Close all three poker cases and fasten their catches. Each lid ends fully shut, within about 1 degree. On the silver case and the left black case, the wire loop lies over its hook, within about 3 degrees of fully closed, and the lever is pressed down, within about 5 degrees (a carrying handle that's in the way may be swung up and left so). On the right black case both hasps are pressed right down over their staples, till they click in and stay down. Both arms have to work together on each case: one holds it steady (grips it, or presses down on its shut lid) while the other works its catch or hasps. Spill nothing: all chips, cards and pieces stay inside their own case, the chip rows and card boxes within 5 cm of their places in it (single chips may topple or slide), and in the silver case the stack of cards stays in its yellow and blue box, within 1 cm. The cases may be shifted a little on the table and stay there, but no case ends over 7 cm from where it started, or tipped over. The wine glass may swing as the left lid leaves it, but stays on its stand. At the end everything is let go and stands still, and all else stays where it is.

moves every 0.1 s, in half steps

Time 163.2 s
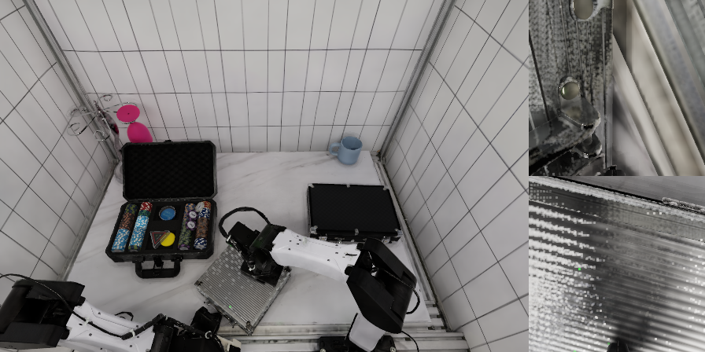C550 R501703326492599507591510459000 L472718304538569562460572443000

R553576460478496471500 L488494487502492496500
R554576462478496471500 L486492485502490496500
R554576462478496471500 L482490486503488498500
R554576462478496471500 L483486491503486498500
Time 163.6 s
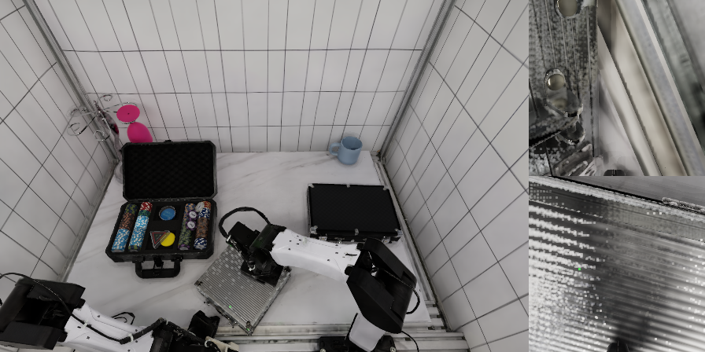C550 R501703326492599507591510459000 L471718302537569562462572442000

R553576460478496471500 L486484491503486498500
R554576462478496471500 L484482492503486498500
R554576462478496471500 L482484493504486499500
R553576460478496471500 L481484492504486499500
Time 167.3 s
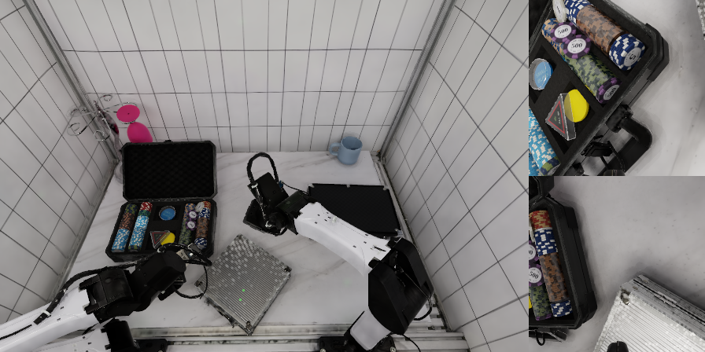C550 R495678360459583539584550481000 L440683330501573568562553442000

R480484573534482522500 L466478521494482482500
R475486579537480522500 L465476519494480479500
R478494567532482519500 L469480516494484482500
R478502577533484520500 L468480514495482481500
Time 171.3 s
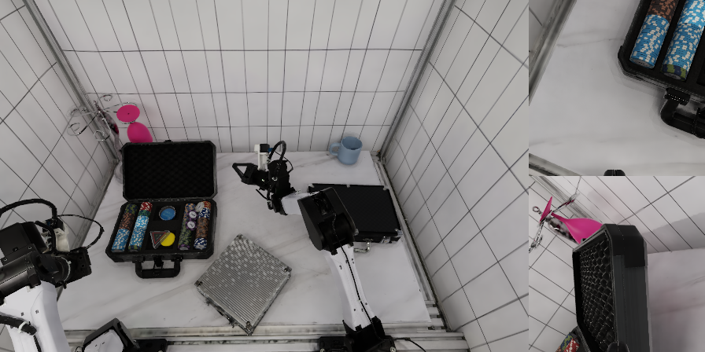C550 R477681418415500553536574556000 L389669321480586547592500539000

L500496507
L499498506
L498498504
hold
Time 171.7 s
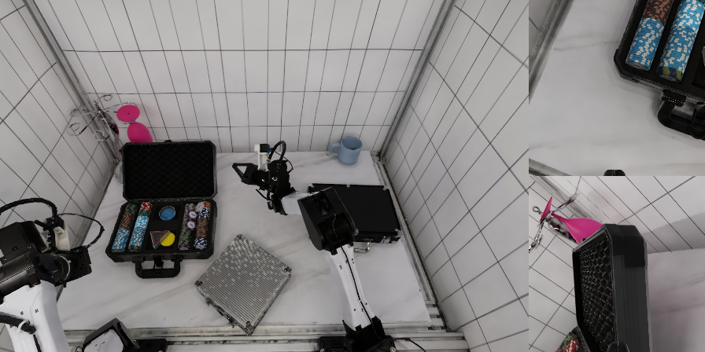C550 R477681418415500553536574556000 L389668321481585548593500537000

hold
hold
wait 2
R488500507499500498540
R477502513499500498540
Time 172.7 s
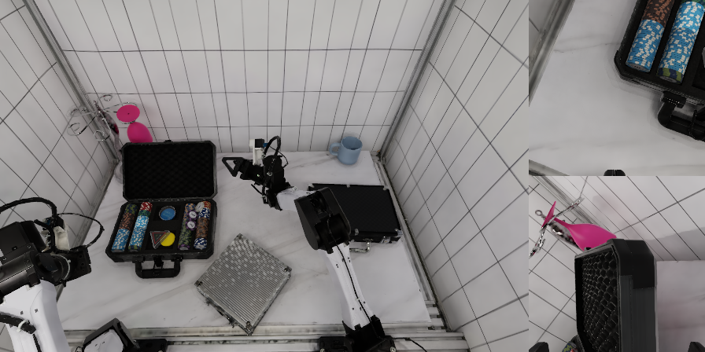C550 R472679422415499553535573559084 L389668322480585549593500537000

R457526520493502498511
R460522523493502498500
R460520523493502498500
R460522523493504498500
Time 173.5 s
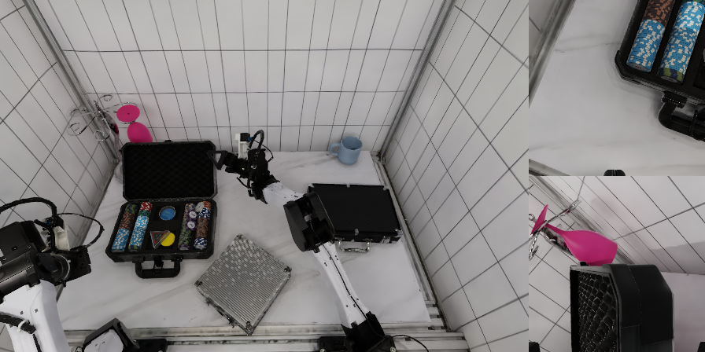C550 R460678429415497553535572560091 L389668322480585548593500538000

R455530524491502494500
R465532519491502494500
R476534511491504494500
R486532505491504494500
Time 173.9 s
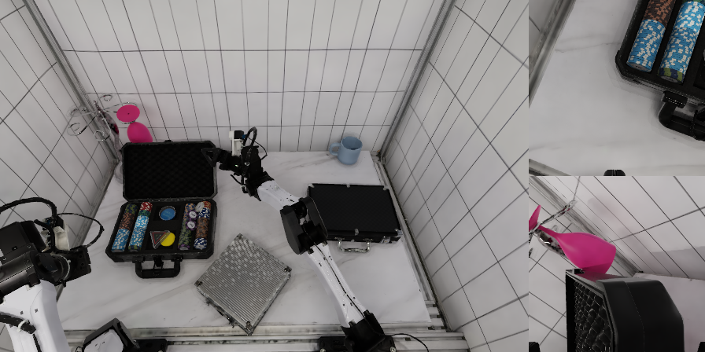C550 R454679433415498553535573559091 L388668322480585548593500538000

R490510487504504485500
R490484470516502475500
R488464454527502467500
R486422442539502465500
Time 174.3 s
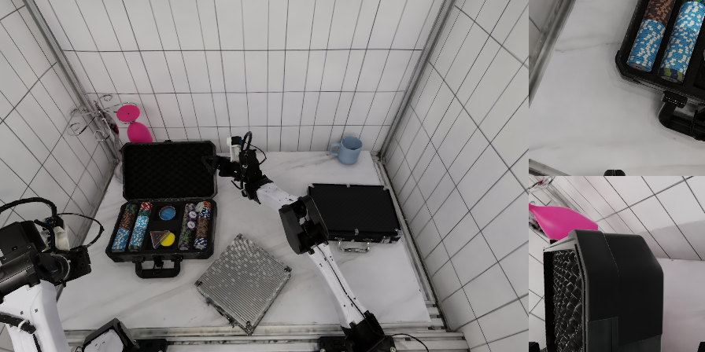C550 R454685429416509553545566561091 L388668322480585548593500538000

R488392441550500467500
R491392442552500466500
R492408443552498466500
R487408437552496466500
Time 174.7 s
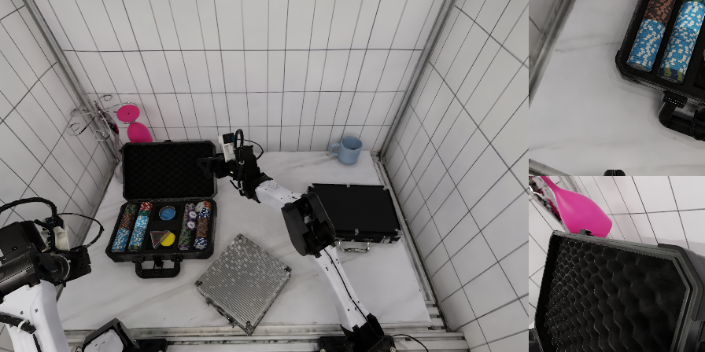C550 R453677423417513555554546571092 L388668322480585548593500538000

R485416434551496464500
R486428432549494462500
R489440433547496462500
R496456438544498459500
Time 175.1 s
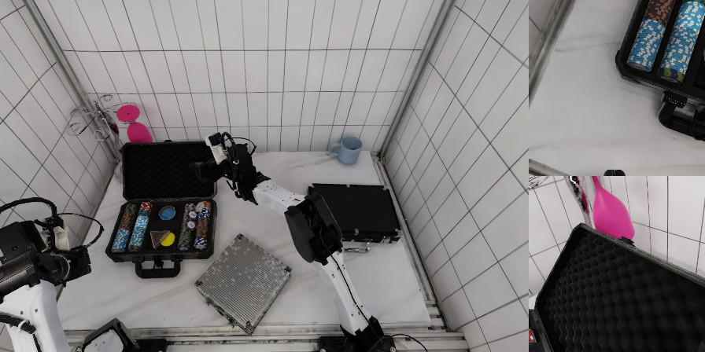C550 R450667411417515554556514582092 L388668322480585548593500538000

R500464440541500459500
R501468439540500457500
R502470436540500457500
R502470436540500457500
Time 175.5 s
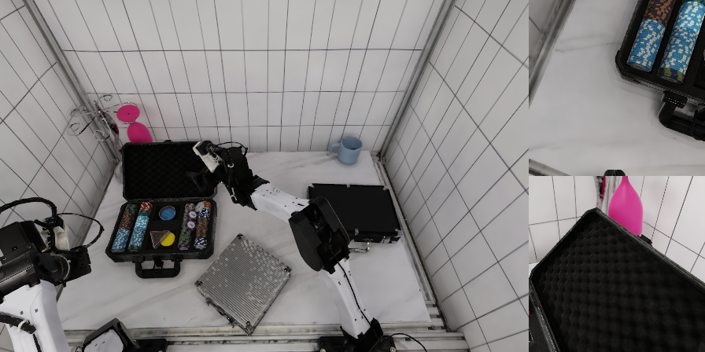C550 R449664402420521556554486583092 L388668322480585548593500538000

R503476435539502455500
R504480436537502457500
R506490435536504455500
R506494435535504453500
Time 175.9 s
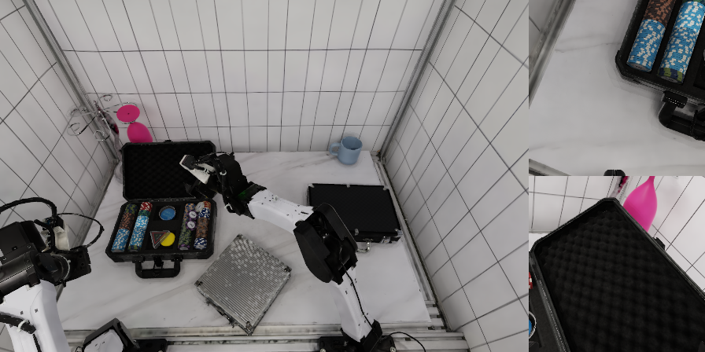C550 R448662393423526558548463580092 L388668322480585548593500538000

R506502435534506452500
R507504437534506452500
R509512436531506451500
R510516437531508451500
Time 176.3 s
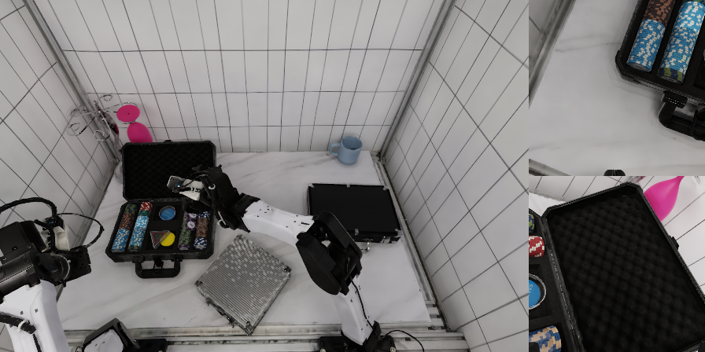C550 R446665383430534562536441572092 L388668322480585548593500538000

R512524436528510451500
R510528434527510449500
R513536435526510448500
R514540436524512449500
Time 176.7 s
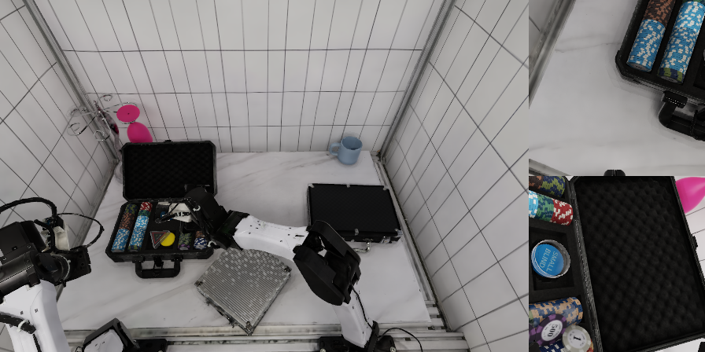C550 R444672370440542568516423562092 L388668322480585548593500538000

R518542444521514451500
R518542448519516455500
R519544458517516459500
R518554464514516462500
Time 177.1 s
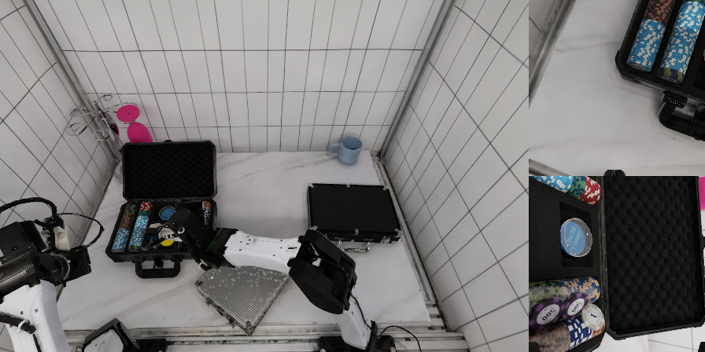C550 R444676361451545575502415553092 L388668322480585548593500538000

R515568471511518462500
R512580473510520460500
R512572473507516467500
R511548474507514477500
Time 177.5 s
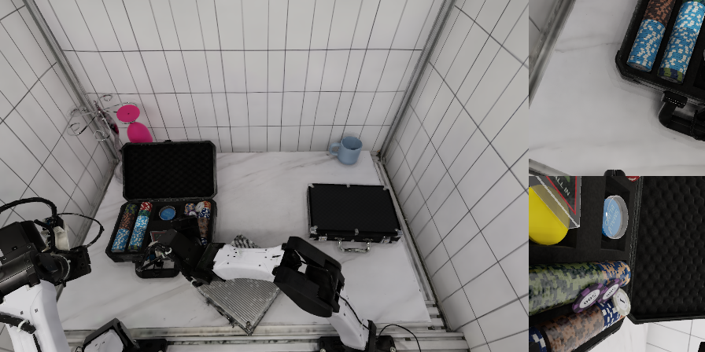C550 R444688356463550579489414550092 L388668322480585548593500538000

R510526477506512488500
R510522480505510494500
R509528478502508496500
R511534474500506497500
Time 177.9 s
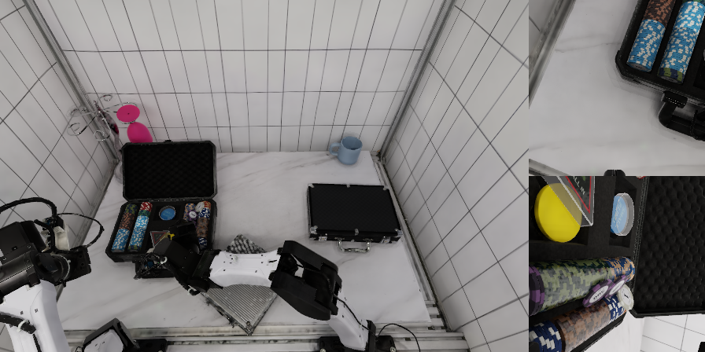C550 R444688353466549581487413547092 L388668322480585548593500538000

R511534472499506498500
R510528470500506500500
R507516472500508503500
R507512477500508503500
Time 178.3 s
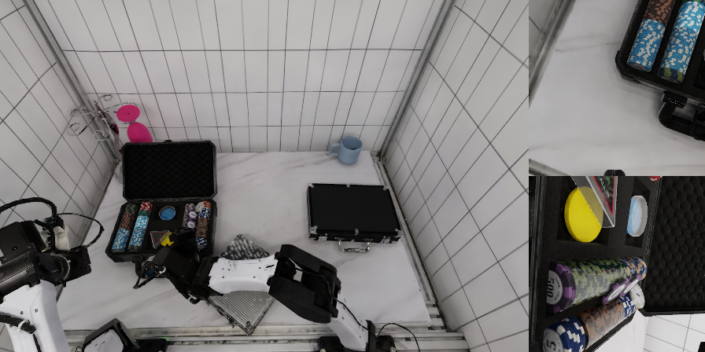C550 R445691349467549580485413547092 L388668322480585548593500538000

R509512478500508503500
R511512479500508503500
R514512479498506501500
R514512485498506501500
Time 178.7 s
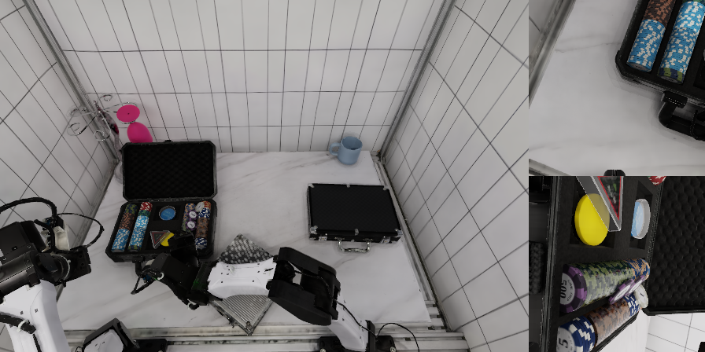C550 R444692346467549581486413547092 L388668322480585548593500538000

R513506490498506501500
R514504495500508503500
R514504495500506500500
R514502495500506500500
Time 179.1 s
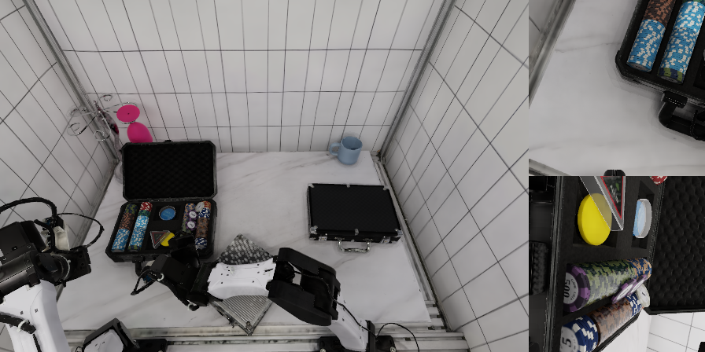C550 R444692346467549581486413547092 L388668322480585548593500538000

R512504493
R511502494
R508498497
R504496499
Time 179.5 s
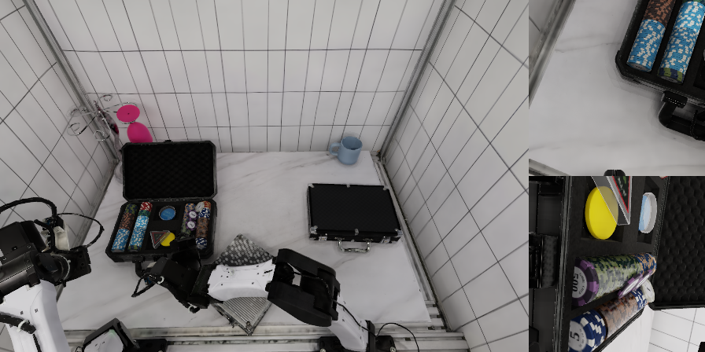C550 R446694345469549581487413548092 L388668322480585548593500538000

R503494500
R500494500
R500492500
R498492501
R498492501
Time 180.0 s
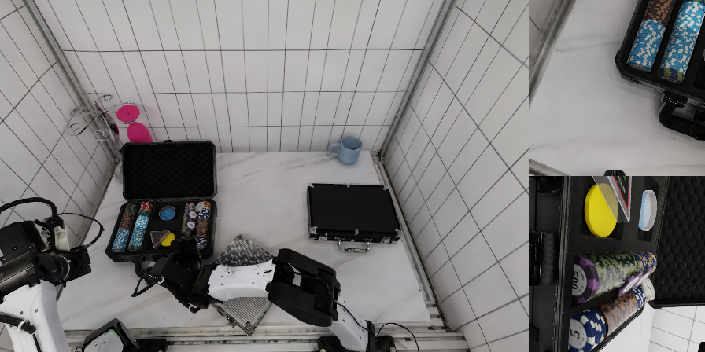C550 R446693345469549581487413548092 L388668322480585548593500538000

R498494501
R498496501
hold
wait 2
R515480504491500514500
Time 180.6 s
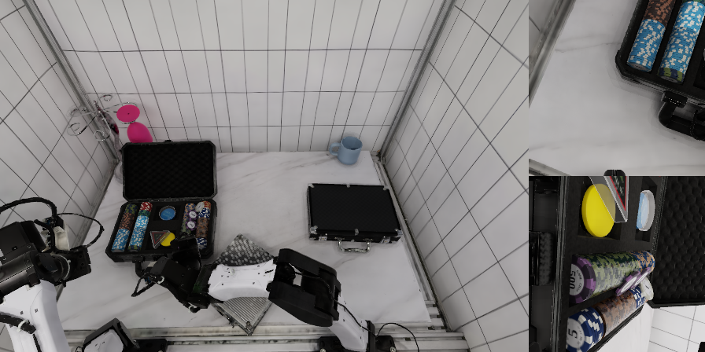C550 R446693345469549581487413548092 L388668322480585548593500538000

R532460509481502527500
R543446517472502539500
R542442529467504545500
R536462538464502545500
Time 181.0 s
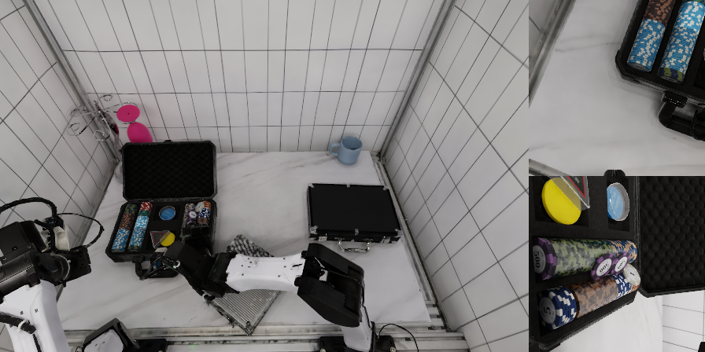C550 R452683347463551578502416555092 L388668322480585548593500538000

R529484538460500543500
R524500542459498541500
R520500543460496543500
R518494544459496546500
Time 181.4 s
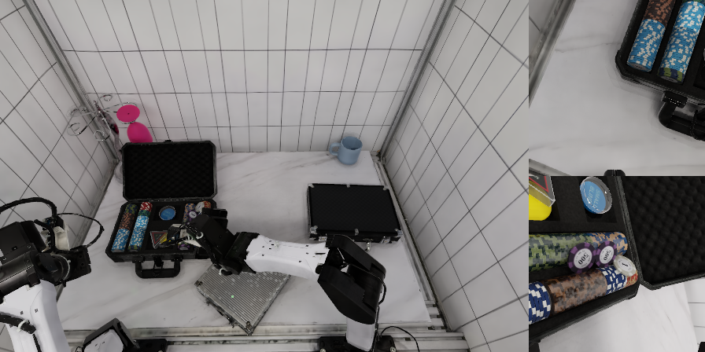C550 R460679357454556569522431569092 L388668322480585548593500538000

R514486545462496549500
R509478546463496553500
R507476545463496553500
R507476545463494553500
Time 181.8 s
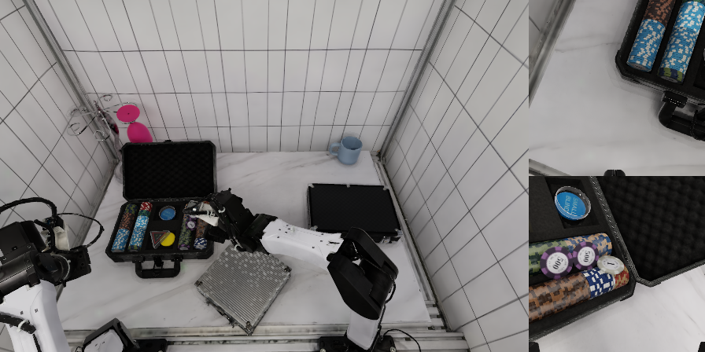C550 R465677365446556563536448577092 L388668322480585548593500538000

R505476544464494552500
R504476545466494554500
R499478546467494555500
R494486548467494555500
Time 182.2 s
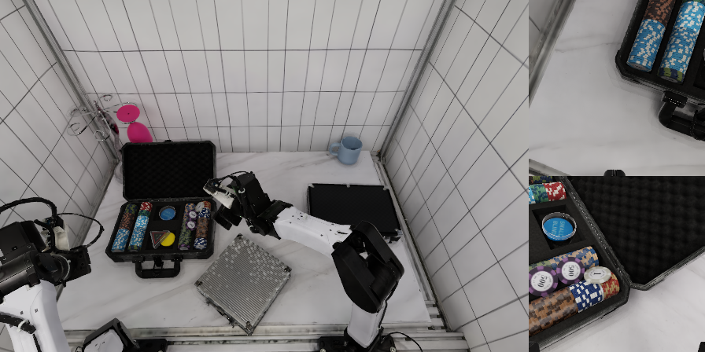C550 R470673375434551555549474583092 L388668322480585548593500538000

R490498550466494554500
R487512552464492552500
R487514555464492552500
R486506558466494554500
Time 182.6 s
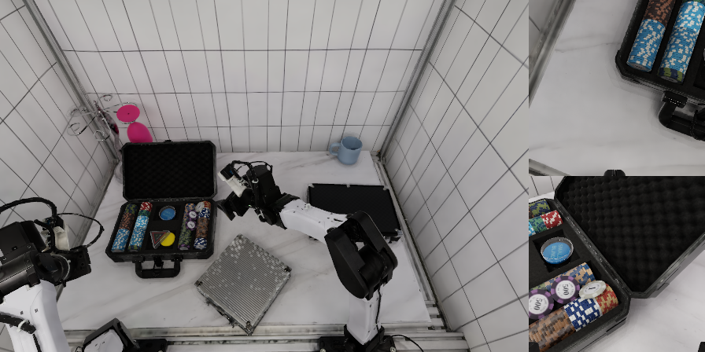C550 R473676383424544548554501584092 L388668322480585548593500538000

R488496560470494556500
R490494560470494556500
R493496560470494556500
R493500560470496553500
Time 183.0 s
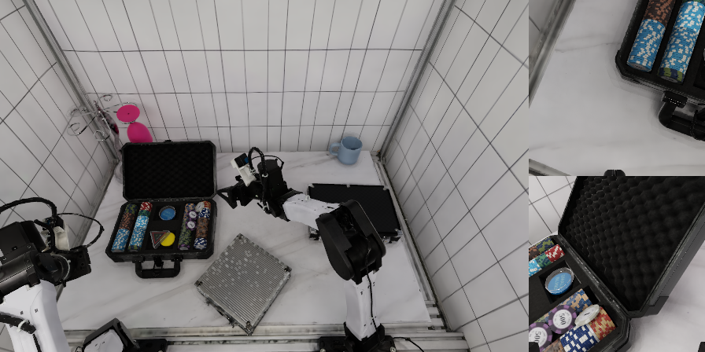C550 R474677392417534544553525581092 L388668322480585548593500538000

R493502560470496553500
R488506560470496553500
R484512562470496553500
R480518563470496553500
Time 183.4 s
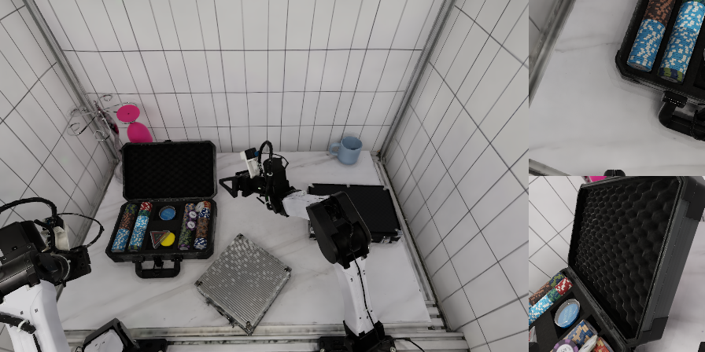C550 R473680401412521542547550573092 L388668322480585548593500538000

R477522563470496553500
R476524561470498550500
R476524558470498550500
R474524555474498545500
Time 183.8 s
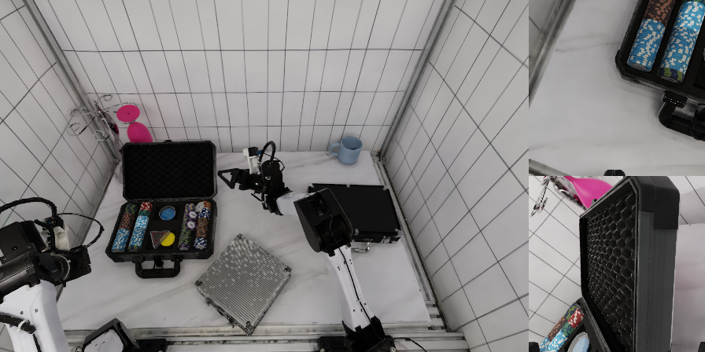C550 R469684411409507542534571562092 L388668322480585548593500538000

R469524551479498539500
R463526543487498525500
R457526535492498516500
R452524529496498508500
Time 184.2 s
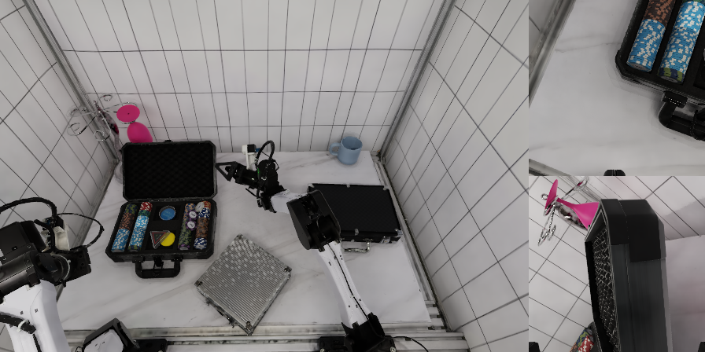C550 R464685420409495542522580556092 L388668322480585548593500538000

R446530521
R457540513
R465550514492500496500
R472554516492500496500
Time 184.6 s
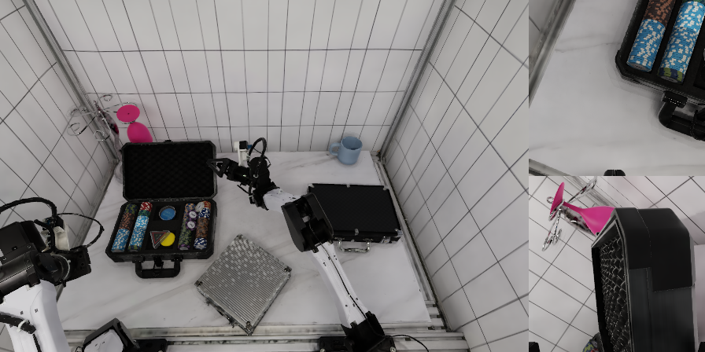C550 R458683422409493541519580557092 L388668322480585548593500538000

R472552519492500496500
R476550511494500495500
R478550507494500495500
R478548504495498496500
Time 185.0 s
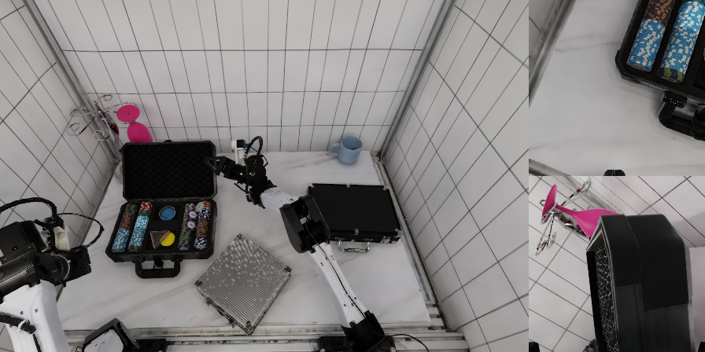C550 R455683425409494542520580556092 L388668322480585548593500538000

R476546505
R474544505
R472544503
R478544501
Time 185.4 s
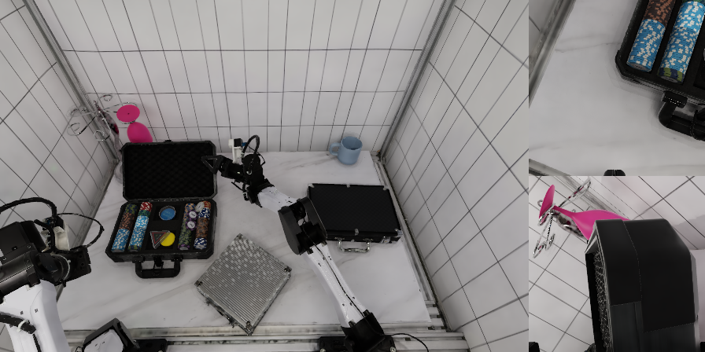C550 R452683426409493542520580556092 L388668322480585548593500538000

R484544499
R489544498
R490544497
R490544497
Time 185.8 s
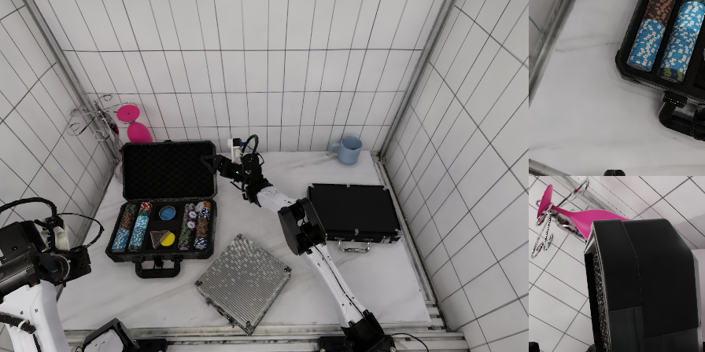C550 R452684426409494542520580556092 L388668322480585548593500538000

R490544497
R493540498
R496526498
R500504500
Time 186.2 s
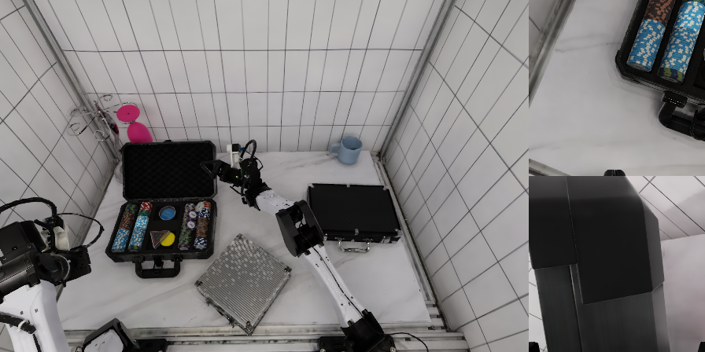C550 R450690426409496541521582554092 L388668322480585548593500538000

R502490499
R502488499
R502490499
R503490500
R503492500
R503492500
R503492500
R501492502
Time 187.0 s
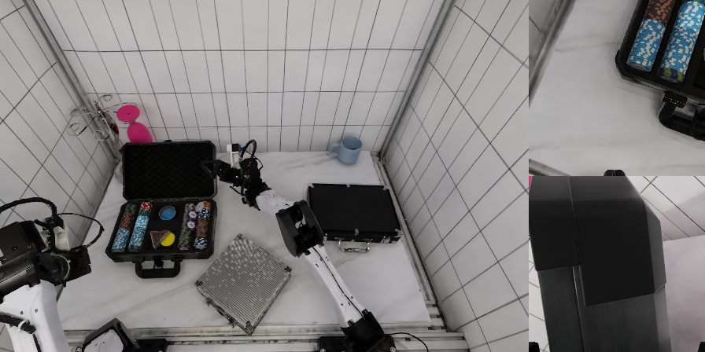C550 R450690426409496541521581554092 L388668322480585548593500538000

R501492502
R501494502
R501494502
R501494502
R501494502
R501494502
R500494500
R500494500
R500494500
R493488498504502499500
R485484496508502497500
R482474493516500491500
R479462489523500487500
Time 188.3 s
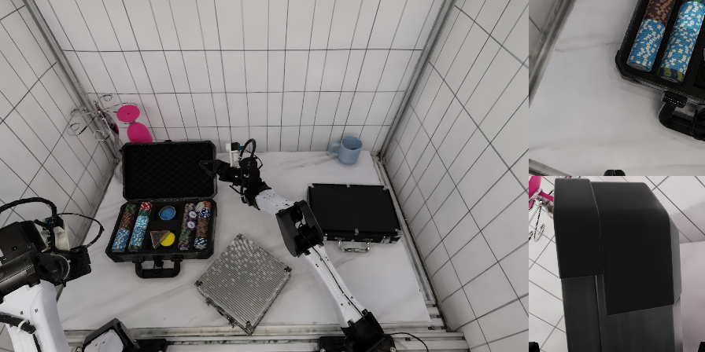C550 R450689426409495541522579558092 L388668322480585548593500538000

R478460484527500482500
R480452480528500481500
R481444479531500479500
R483450478530500477500
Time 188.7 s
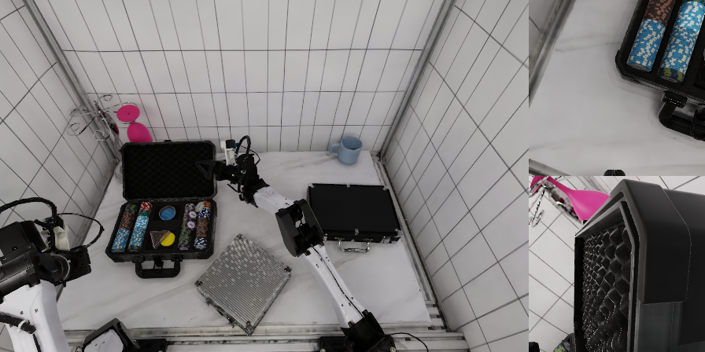C550 R448686424409499541530568567092 L388668322480585548593500538000

R484442472536498478500
R485428466540496480500
R483416461543494480500
R482408456545494481500
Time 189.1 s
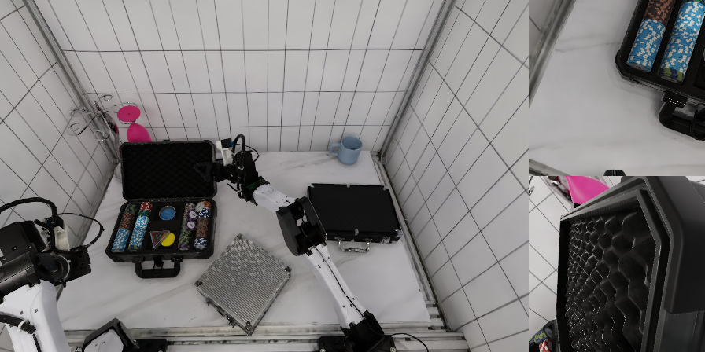C550 R448685422409507541538555575092 L388668322480585548593500538000

R484402449551494478500
R485394444556492478500
R487392437559492475500
R486394432559492475500
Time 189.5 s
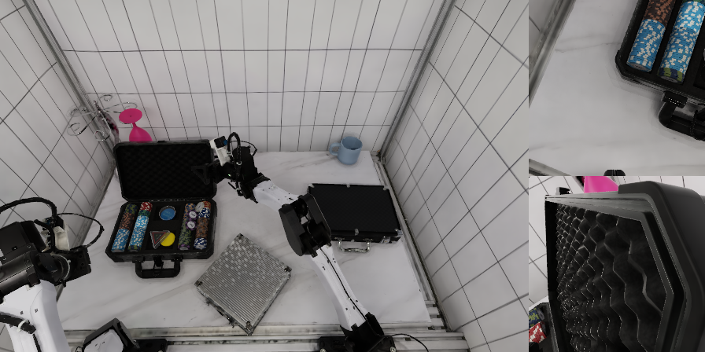C550 R448678417410513541543534584092 L388668322480585548593500538000

R486400428561492474500
R487410427559492472500
R489422426558494471500
R489438423554494469500
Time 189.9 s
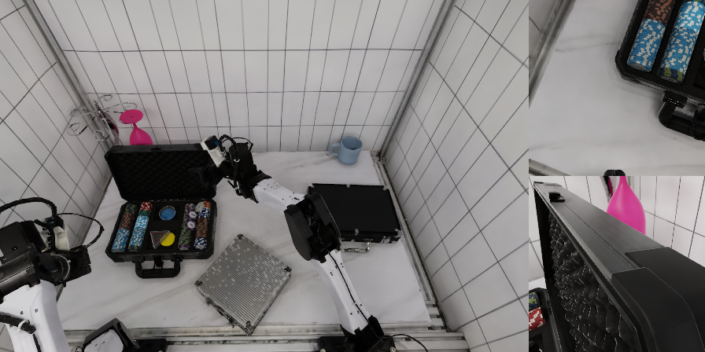C550 R448670410411516542544509589092 L388668322480585548593500538000

R490450424550498467500
R493462425546500465500
R494474426542504463500
R497484427541506461500
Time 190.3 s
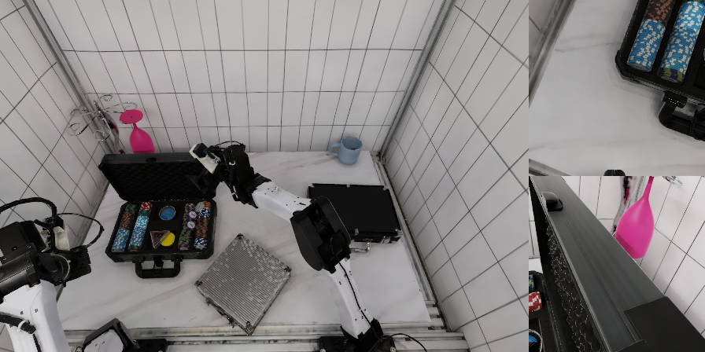C550 R448662399414520548543477587092 L388668322480585548593500538000

R500500430537508459500
R502512433535508456500
R504522436531510454500
R506526438529512453500
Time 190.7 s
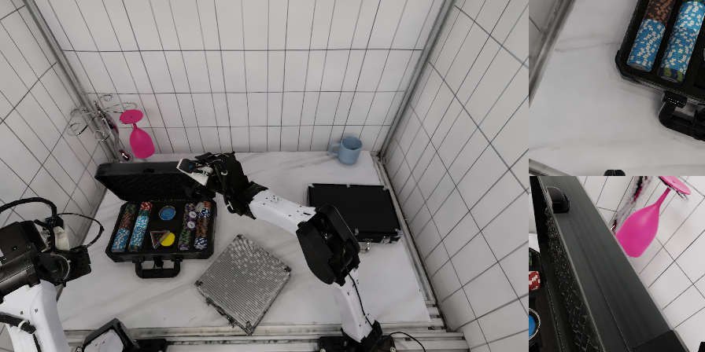C550 R447660390419524554540455580092 L388668322480585548593500538000

R508534438527514449500
R510538440525516451500
R512546440523516447500
R515554444522518446500
